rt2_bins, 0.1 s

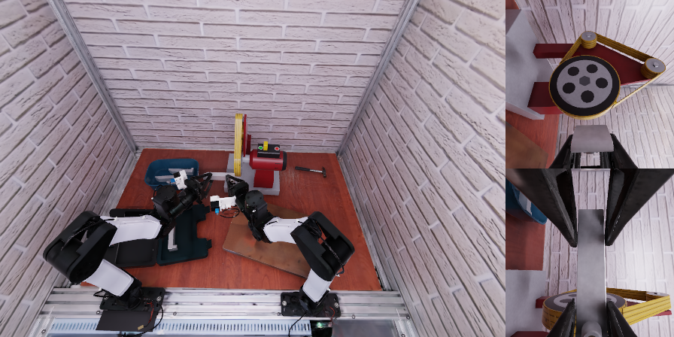R 373 -1 216, 82 57 -1, 1 0 100, 27. L 377 76 216, 80 -61 1, -1 0 100, 28. Camera -132 -80 887, 65 -1 -76, 2 -100 3

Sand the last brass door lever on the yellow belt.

0 128 128 128 128 128 128 255 128 128 128 128 128 128 191
